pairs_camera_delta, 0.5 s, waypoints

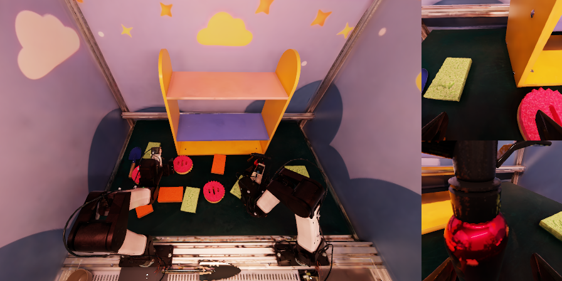R 251 157 840, 49 -57 65, 87 35 -35, 81. L -249 102 836, -1 -43 90, 100 2 2, 98. Camera 799, 1 -63 -78

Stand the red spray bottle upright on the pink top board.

R: position x=-10 y=-15 z=+5 rotation rx=+1.1 ry=-3.8 rz=-0.3 grip=-1
